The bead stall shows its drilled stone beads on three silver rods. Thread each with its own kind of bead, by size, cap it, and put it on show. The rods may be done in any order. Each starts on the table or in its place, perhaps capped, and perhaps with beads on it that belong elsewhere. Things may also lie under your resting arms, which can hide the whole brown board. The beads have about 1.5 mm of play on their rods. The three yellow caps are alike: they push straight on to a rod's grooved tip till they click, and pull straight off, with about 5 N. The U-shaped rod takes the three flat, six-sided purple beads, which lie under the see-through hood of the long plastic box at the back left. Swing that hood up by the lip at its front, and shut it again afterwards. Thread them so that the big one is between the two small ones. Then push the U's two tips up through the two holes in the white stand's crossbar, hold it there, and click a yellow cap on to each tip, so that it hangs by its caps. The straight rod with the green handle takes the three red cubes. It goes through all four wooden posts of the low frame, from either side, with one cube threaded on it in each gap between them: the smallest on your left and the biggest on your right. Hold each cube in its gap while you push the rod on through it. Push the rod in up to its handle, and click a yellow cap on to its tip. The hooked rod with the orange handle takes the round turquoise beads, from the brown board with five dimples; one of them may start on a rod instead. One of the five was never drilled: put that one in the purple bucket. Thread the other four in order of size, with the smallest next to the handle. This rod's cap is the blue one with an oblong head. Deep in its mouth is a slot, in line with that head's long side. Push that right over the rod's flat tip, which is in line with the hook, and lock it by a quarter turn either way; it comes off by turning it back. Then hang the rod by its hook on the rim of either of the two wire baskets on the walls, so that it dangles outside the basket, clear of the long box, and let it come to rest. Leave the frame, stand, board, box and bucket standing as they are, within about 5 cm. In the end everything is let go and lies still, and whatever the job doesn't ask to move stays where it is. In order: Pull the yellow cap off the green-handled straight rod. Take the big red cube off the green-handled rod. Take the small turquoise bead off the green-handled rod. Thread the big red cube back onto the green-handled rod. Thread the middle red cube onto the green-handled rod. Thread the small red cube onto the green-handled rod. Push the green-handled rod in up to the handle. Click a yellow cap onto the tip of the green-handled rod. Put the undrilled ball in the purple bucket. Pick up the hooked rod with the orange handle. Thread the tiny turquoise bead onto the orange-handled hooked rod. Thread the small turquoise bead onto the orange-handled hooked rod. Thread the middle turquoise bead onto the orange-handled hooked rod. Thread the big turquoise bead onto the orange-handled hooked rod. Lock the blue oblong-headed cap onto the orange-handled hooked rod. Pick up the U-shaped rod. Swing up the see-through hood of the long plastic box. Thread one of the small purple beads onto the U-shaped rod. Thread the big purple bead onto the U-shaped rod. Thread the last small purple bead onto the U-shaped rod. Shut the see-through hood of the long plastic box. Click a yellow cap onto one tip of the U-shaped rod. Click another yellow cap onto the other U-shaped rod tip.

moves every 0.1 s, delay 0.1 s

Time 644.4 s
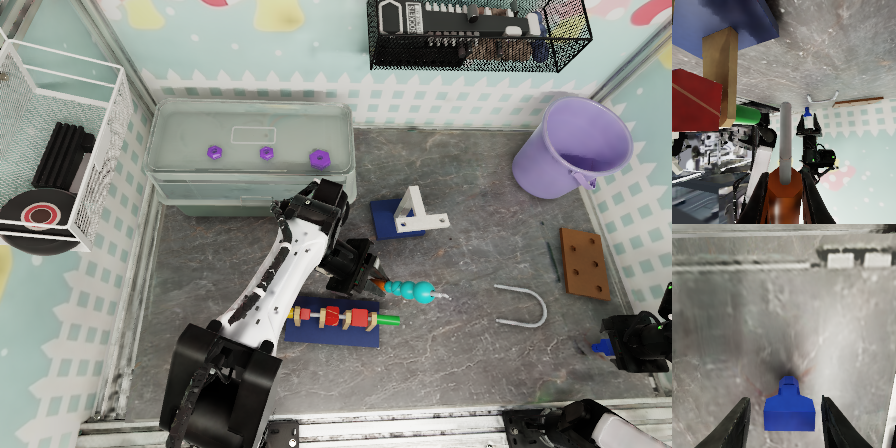C566 R660679258523597501501501400050 L534653284576558471541492591018

R498507496
R497507496
R497507495
R497505496
